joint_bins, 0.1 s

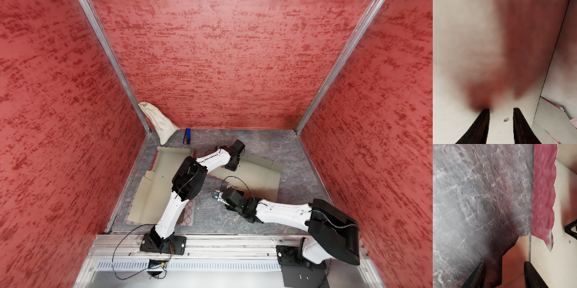R joints 63 99 48 -5 23 -25, 239 12 33, 59 28 -76, 81 -24 54, 40. L joints -37 133 105 -38 -2 -107, 436 -15 20, 33 -21 -92, 88 -29 38, 25. Camera -43 67 800, 63 4 -77, 8 -100 1

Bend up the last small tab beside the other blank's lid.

128 129 127 130 128 128 117 128 128 128 128 128 128 71
